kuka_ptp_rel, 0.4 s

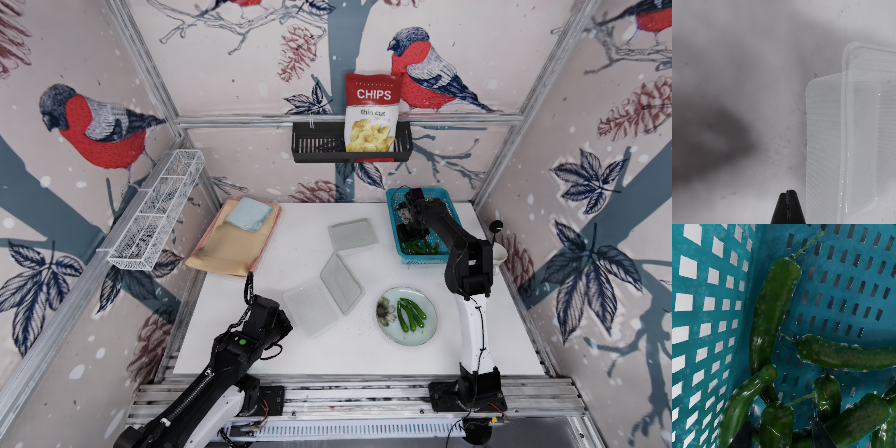R joints 9 138 122 -60 3 -5, 519 -230 47, 24 0 -97, 22 -97 5, 30. L joints -22 44 17 -26 2 -57, 199 214 46, 53 -25 -81, 40 -77 50, 0. Camera -107 60 898, 64 -1 -77, -2 -100 0

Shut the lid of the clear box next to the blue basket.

R: PTP_REL {A1 -0.11, A2 -3.88, A3 1.17, A4 -4.93, A5 -1.98, A6 -3.93}
R: GRIP(29.9)
